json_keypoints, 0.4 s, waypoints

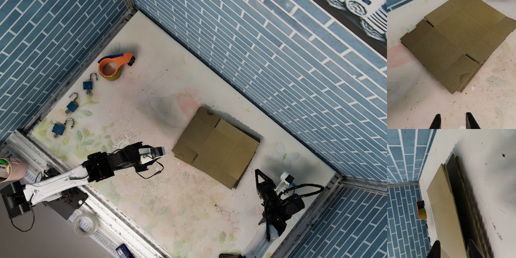R 544 -281 65, 45 80 -40, -17 -36 -92, 24. L 363 78 170, 57 -46 -68, -62 -78 0, 24. Camera 445 -27 1355, 6 5 -100, 62 -79 0
{"right": {"points": [490.6, -376.7, 113.0, 548.0, -272.7, 85.2, 540.4, -288.8, 44.6]}, "left": {"points": [294.9, 132.9, 252.1, 349.5, 60.6, 170.4, 377.2, 95.2, 170.2]}}

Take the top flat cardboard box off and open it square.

{"right": {"points": [490.1, -378.9, 109.8, 545.0, -272.7, 84.9, 537.0, -287.4, 44.0]}, "left": {"points": [296.9, 129.9, 259.9, 350.7, 55.1, 180.0, 379.0, 88.6, 179.8]}}
